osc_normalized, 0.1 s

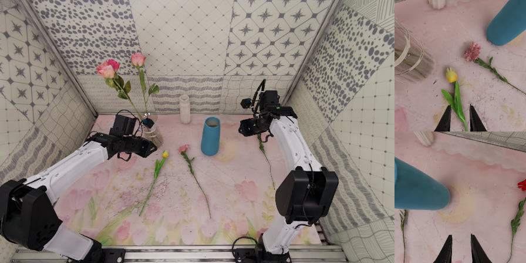R 448 -266 208, 46 28 -84, 34 -93 -12, 23. L 388 132 158, 44 -45 -78, -52 -83 18, 23. Camera -46 -60 800, 63 0 -77, 0 -100 1

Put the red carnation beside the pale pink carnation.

[-0.005, -0.066, -0.044, -0.030, 0.047, -0.016, 0.49, -0.007, -0.019, -0.017, 0.044, 0.037, 0.007, 0.49]
